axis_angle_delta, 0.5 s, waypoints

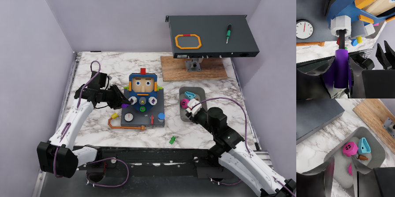R 219 -177 169, 78 52 -35, 62 -67 41, 30. L 241 145 200, 36 -56 -75, 33 -68 66, 22. Camera -164 42 956, 49 -1 -87, -1 -100 1

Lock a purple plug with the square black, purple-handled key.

right position: 0.0 0.0 0.0; gripper: 3.2
left position: 0.3 0.0 -0.4; rotation: 0.24 0.97 0.08 0.5; gripper: 0.9
